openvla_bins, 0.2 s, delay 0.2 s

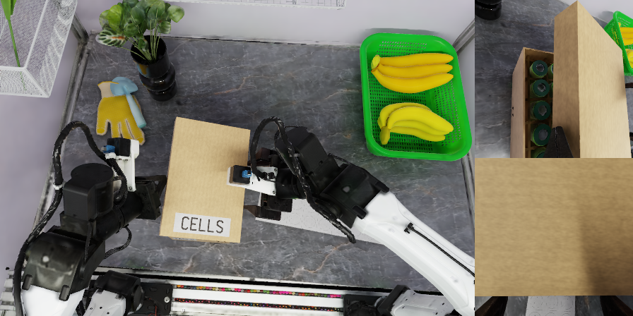R 27 57 721, -67 9 73, 10 -97 21, 88. L -151 47 681, 43 -36 83, 88 -2 -47, 0. Camera 901, 0 -34 -94

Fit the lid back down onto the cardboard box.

128 128 128 128 129 129 248 128 128 128 128 128 128 0
